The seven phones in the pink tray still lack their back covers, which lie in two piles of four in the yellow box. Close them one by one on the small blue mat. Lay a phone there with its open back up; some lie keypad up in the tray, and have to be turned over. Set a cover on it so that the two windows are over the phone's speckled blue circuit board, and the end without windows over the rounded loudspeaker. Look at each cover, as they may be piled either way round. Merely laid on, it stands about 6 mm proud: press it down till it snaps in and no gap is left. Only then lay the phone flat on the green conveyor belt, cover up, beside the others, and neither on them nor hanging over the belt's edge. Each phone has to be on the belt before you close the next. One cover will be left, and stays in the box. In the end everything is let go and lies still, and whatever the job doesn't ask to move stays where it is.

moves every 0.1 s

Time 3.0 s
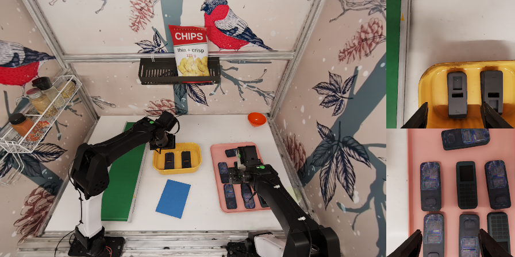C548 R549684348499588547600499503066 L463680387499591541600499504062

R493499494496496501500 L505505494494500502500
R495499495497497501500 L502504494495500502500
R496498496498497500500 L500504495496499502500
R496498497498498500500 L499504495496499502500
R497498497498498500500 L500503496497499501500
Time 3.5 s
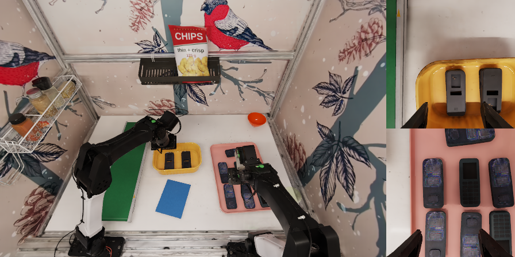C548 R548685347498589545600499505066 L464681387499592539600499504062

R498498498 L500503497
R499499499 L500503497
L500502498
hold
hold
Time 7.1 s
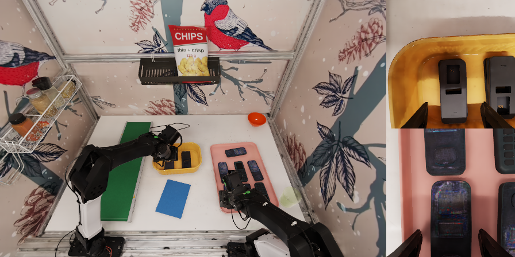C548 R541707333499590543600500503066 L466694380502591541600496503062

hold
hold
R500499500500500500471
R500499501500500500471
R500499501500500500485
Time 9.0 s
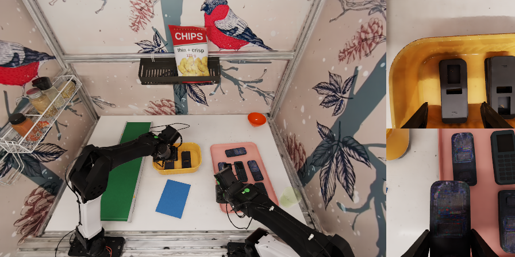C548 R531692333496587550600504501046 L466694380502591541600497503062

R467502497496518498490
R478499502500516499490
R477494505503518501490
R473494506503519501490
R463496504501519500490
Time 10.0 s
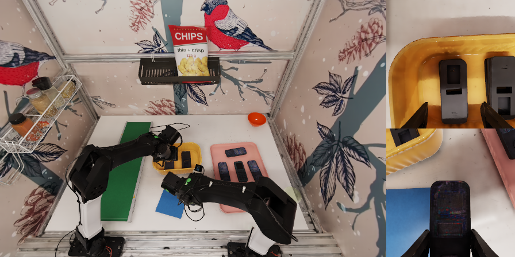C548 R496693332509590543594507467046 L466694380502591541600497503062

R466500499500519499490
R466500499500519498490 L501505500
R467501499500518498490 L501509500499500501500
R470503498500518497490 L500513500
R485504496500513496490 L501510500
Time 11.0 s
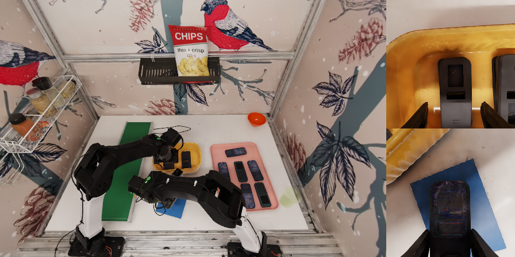C548 R472699332518591538580509441046 L466699380499593538600499503062

R505515496498502493490 L501506501
R507515497498501493490 L501507501500500500500
R507515497498500493490 L500507500
R506513497499500493490 L500507499
R506513497499500494490 L500507499499500500500
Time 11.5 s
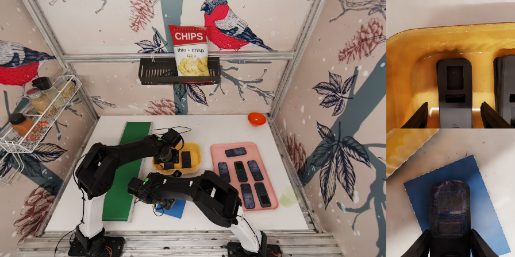C548 R472702332521591537580506440046 L466701380499593538600500503062

R506514497499500494490 L500508499
R505515497499500494490 L500510499499500501500
R506515497498500493490 L500508499
R506513497499500494490 L500506499
R505509497499500495490 L500503500
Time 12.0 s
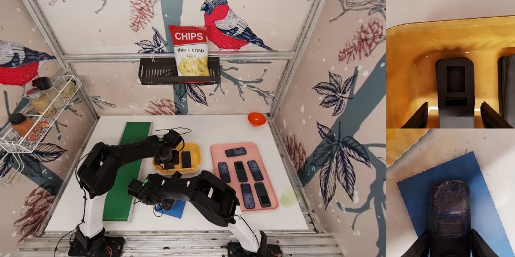C548 R472704331522591536580504440046 L466703380498593537600501503062

R505506498499499495490 L500502500
R505506498499499495490
R505506498499499495490 L500502500
R505505498499499495490 L500502499
R505503498499499496490 L499502499
R504500499 L499503498
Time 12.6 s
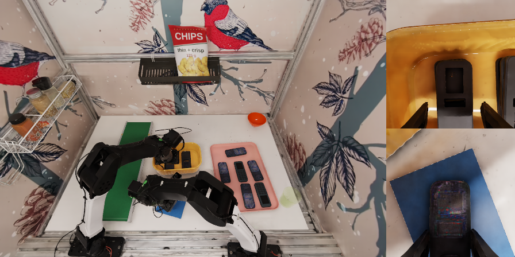C548 R473706331525590535580501440046 L466702380499593538600500503062

R503499500 L499503498
L499503498
L499502498
L499501499
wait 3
L500501498499500500494
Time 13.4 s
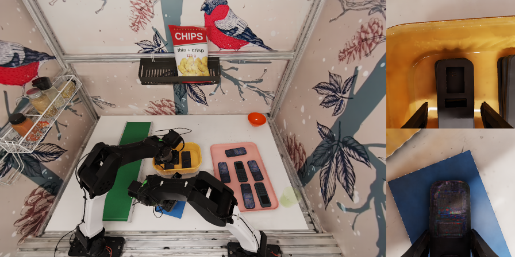C548 R474706331526590535580500440046 L466703380499593537600500503061

L500501496498500500494
L500501496
L500501497
L500501497
L500501497
L500501498
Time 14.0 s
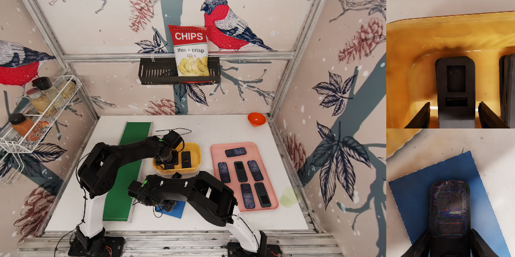C548 R474706331526590535580500440046 L466703379498593536600501503057

hold
hold
hold
hold
hold
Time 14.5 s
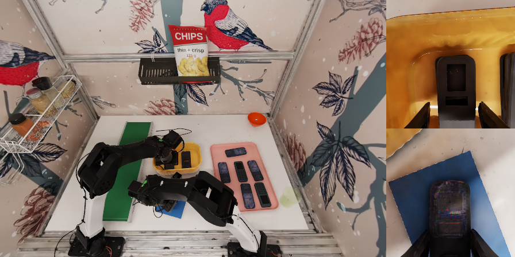C548 R474706331526590535580500440046 L466704379498593536600501503057

hold
L500499500500500499480
L500499500500500500480
L499499501500500500490
L499499500500500500492
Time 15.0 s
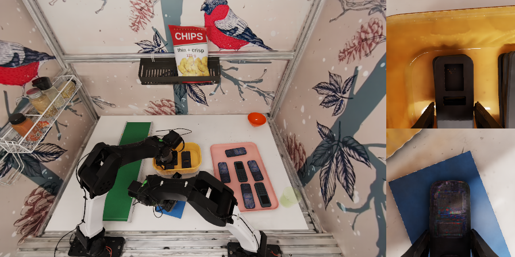C548 R474706331526590535580500440046 L466704379499594535600500503046

L499499501500500500492
L500499500500500500492
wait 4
R500500500500500500537 L500497501
R500500500500500500537 L500495501
R500499500500501500523 L501493502502500499490
L502491502
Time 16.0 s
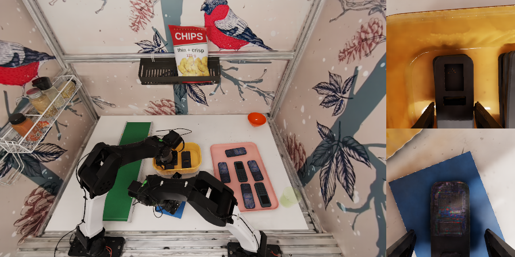C548 R474706331526590535580501440081 L466704379499594535600500503046

R498493500501500502500 L502489502503500498490
R497487500502500504500 L502487503503500498490
R496478501502500506500 L502485503503500498490
R495469501503500508500 L502483503504500498490
R501457501503499507500 L502480504504500497490
R509448501503498506500 L502478505505500497490
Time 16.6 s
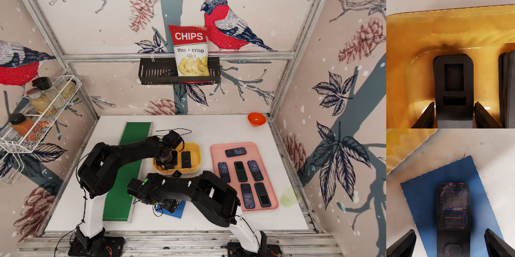C548 R473700331522590537580505440081 L466704379499594535600500503046

R525456500502495503500 L502476505505500497490
R538468500501492501500 L504475505505500496490
R547481499501490499500 L504474506505500496490
R547489502501489499500 L504473507505500496490
R542491503502488501500 L505471507505500496490
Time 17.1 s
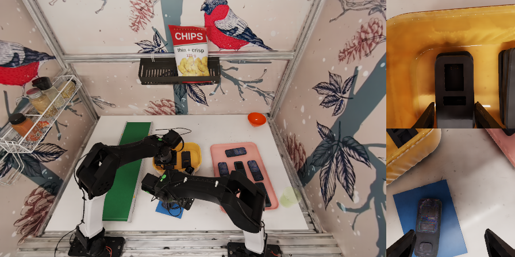C548 R489691330520590539585503448081 L465702378498594534600501503046

R538491504502488502500 L506470507505500496490
R537491504503488502500 L505469506505500497490
R537491505503488502500 L505470506505500497490
R538493504503487502500 L504470506505500497490
R539494504503487501484 L503470506505500497490
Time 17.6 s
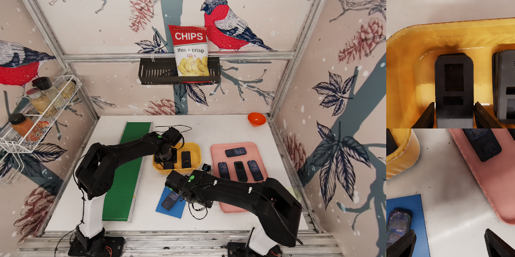C548 R508690331517589542591502459078 L466698378498594534600501503046

R538495503503486501484 L502470506505500497490
R537496503503486501492 L502469505505500497490
R537498502503486501500 L503468505505500497490
R537499502503486501500 L503468505505500498490
R535501501502485501500 L503468505505500498490
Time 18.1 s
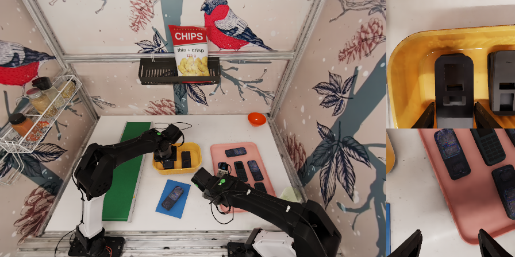C548 R528689331515588546595500469066 L466693378498594534600501503046

R534502501502484502500 L502469505504500498490
R532503501503483502500 L500469505504500498490
R531504501503482502500 L500469505504500498490
R530504502503481501500 L501472504504500498490
R529503503503481501500 L501474503504500498490
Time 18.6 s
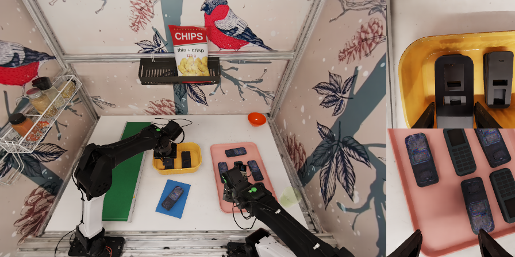C548 R547690331513587548598498478066 L466689379498594533600502503046

R525503504504480501500 L501476504505500498490
R512502505504481502500 L501478504505501498490
R506502506504481503500 L501478504505500498490
R503501508504482503500 L502477505505500498490
R505501508505485503500 L502476506506500497490
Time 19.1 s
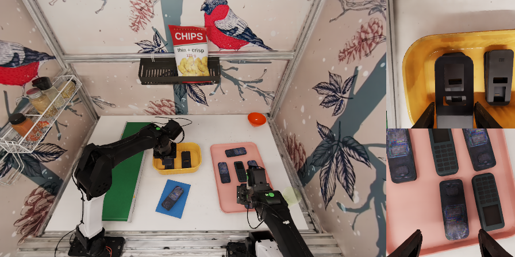C548 R559692330509588546599495489066 L466688378497595532600502503046

R503500508506487503500 L502477506506500497490
R499499509507488503500 L501479506506500498490
R498498509507489504500 L502479505506500498490
R497497510507491504500 L502478506506500498490
R495499510506492504500 L502477507506500497490
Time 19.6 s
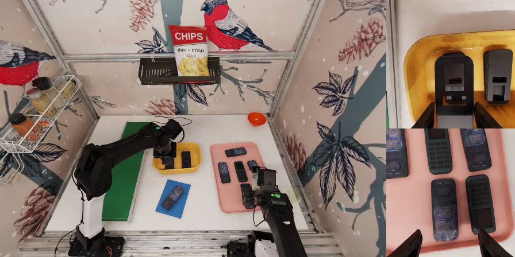C548 R563693330506588547600495496066 L466687378497595532600502503046

R493503509504493504500 L501476507506500497490
R492506509502494504500 L501478506505500498490
R493504508503496504500 L501482504504500499490
R493502508504497504500 L500485503504500499490
R493498509506497504500 L500488503503500499490
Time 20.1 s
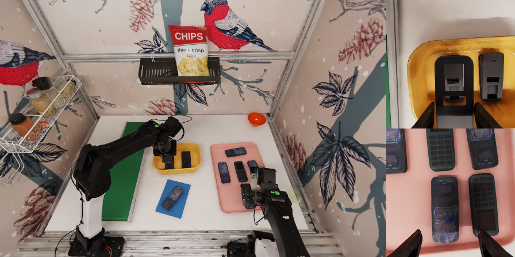C548 R563695330505590543600495499066 L466683379498594534600501503046

R493497509507497504500 L499490503503500499490
R493497509506497504500 L500490503503500499490
R493497508506497504500 L500489503504500499490
R495497507505498503500 L500490503504500499490
R496497505504499502500 L500491503503500499490
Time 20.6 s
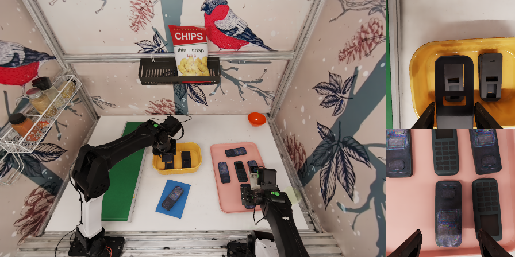C548 R562695331501588547600498501066 L466681379499594535600500503046

R498498504503499501500 L500495503
R499499502 L501500502
L501501502
L501501502
L501501501
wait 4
L500502500
L500502500
R501503500 L501502493500503501490
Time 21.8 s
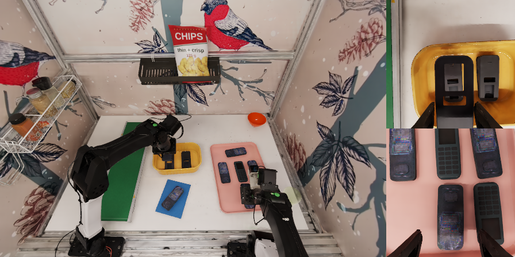C548 R561695332500587549600499501066 L466680380499593537600500503046

R501507501 L502503486500505501490
R500509502 L502504471499510501490
R500510504 L501503458499514501490
R500508505 L502499462500514500490
R501508506501501500500 L504497462500515498490
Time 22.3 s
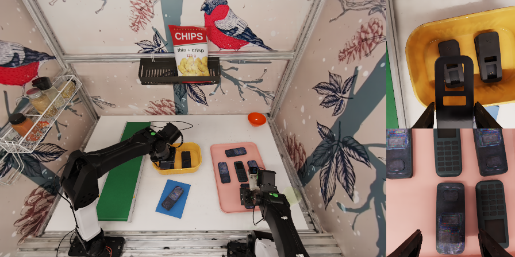C548 R561698332500588548600499501066 L467681369502593537599502490046

R501509506 L506500461500516498490
R501510506 L505505455498517499490
R500510506 L507505451498518499490
R500509506 L507504451498518498490
R500508505 L505504452497518498490
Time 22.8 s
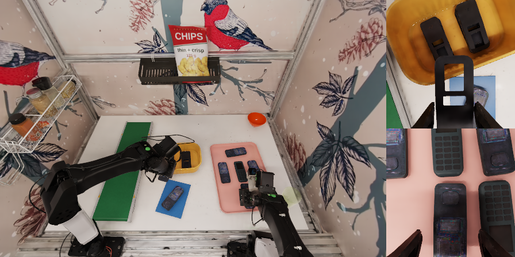C548 R561702333500588548600499502066 L468681352510593536595503469046

R501507505500502500500 L505510452497518498490
R501506504499502500500 L504516453497517499490
R501506504 L503520454497517499490
R500504503 L503516468497512499490
R500504502499501500500 L503518478497509498490
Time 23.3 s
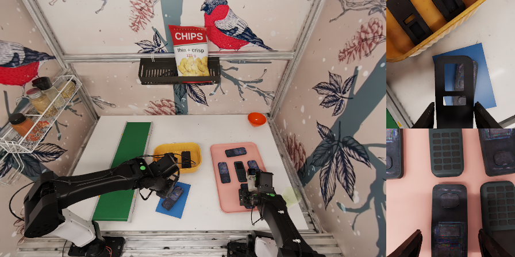C548 R561704334500588547600499501066 L469685336516593533586503450046

R500504501 L503521484498507498490
R500505501498501501500 L500525483497506499490
R500505501 L500523483497506499490
R500504501 L503517486498505497490
R499503501499501500500 L502513489498504497490
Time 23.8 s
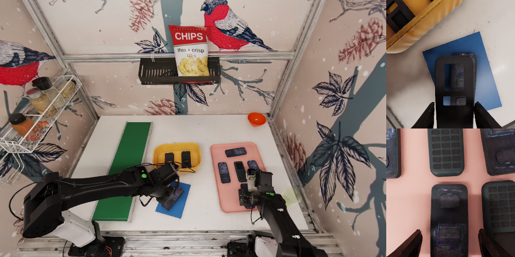C548 R561705334500589546600499501066 L469692333517593532583503445046

R499503501 L502512490498503497490
R499504500498501501500 L501511490498503498490
R500505500497501501500 L500512489497503498490
R500505500 L499513489497503499490
R499503501 L499513489497503499490
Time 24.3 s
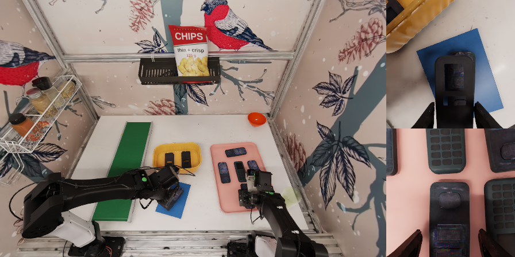C548 R561707333500590544600500501066 L470695332519593532582502443046

R499501502 L499511490497503499490
R499501502 L499509491497502499490
L499507492497501499490
L498507492497501500490
L497507491496501500490
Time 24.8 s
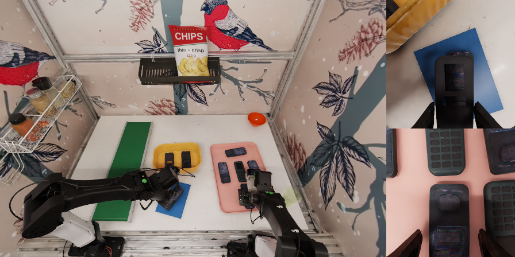C548 R561707334500590544600500501066 L470696331521593532582502442046

L497507491496501500490
L497506492497501500490
L499503495
L500500498
hold
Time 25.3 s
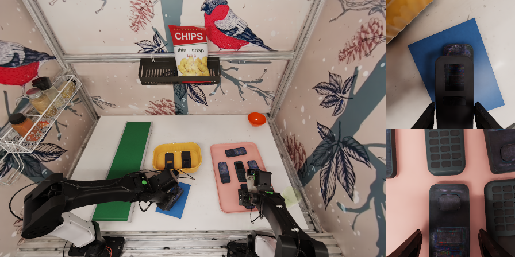C548 R561707334500590544600500500066 L469698329521594529581500441046

hold
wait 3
L503502502
L506503504501500499490
L508504506501500498490
L509505506501500498490
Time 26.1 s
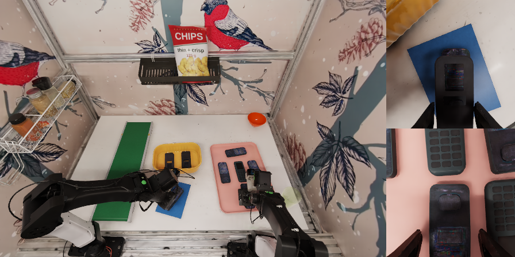C548 R561707334500590544600500500066 L471697330523592530581499441046

L509507506501500498490
L509508505
L509508505501500499490
L508508504
L506507503
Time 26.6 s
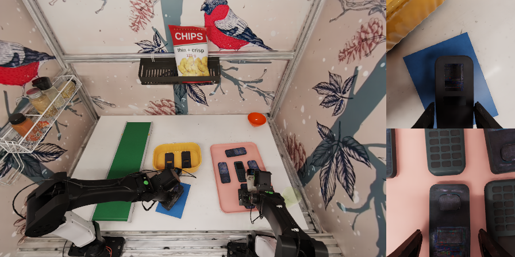C548 R561707334500590544600500500066 L474698331526591531581497441046

L503506503
L502505503
L501505502
L501505502
L501505501
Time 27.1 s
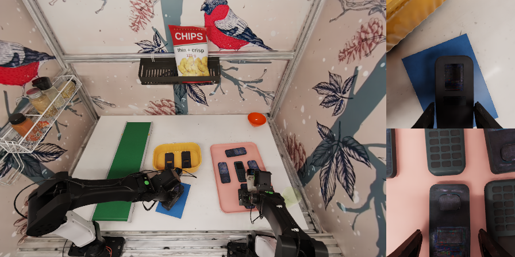C548 R561707334500590544600500500066 L474698331526591531581497441046

L501504501
L501501501
L501499502
L502499502
L502499501
L501499501
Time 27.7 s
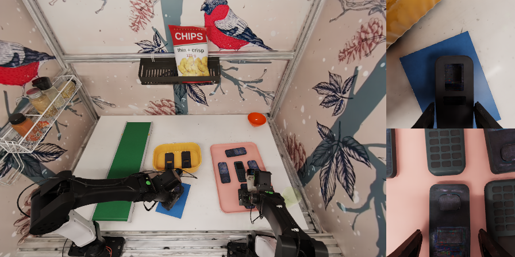C548 R561707334500590544600500500066 L474700332525592531581498441046

L501498502
L501498502
L501498501
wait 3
L499502500
L499505500499500501490
L498507499499500502490
L497509498498501503490
L497509498498501503490
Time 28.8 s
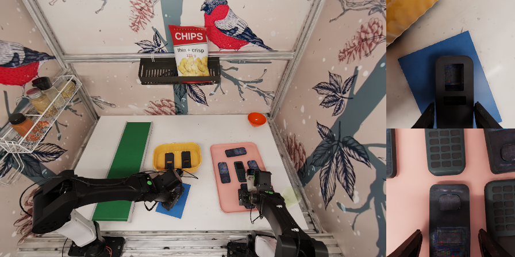C548 R561707334500590544600500500066 L474701332524592530581498441046

L497509498499501503490
L497509498498500503490
L497509498498500503490
L496511497498500503490
L494512496497500504490
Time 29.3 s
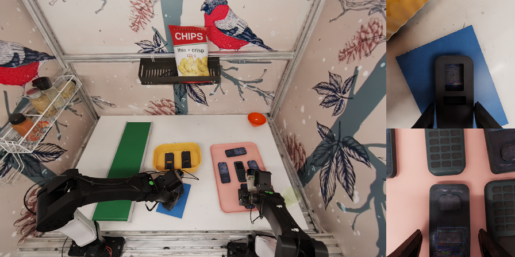C548 R561707334500590544600500500066 L474703332522593530581500441046

L491516494496500505490
L488520491495500506490
L485525489494500507490
L481529487493500509490
L482529486493501509490
